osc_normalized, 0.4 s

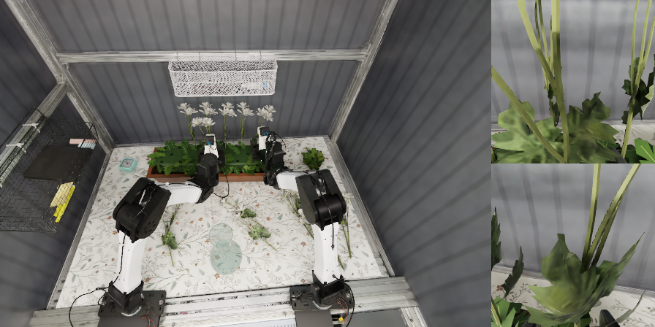R 576 -119 165, 94 30 -16, 29 -95 -5, 38. L 536 64 178, 100 1 -7, 1 -100 0, 41. Camera -123 -39 880, 63 -3 -78, -3 -100 2

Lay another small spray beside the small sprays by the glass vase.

[-0.002, -0.001, 0.001, 0.000, 0.000, 0.000, 0.14, 0.000, 0.000, -0.014, 0.001, 0.012, -0.001, 0.09]
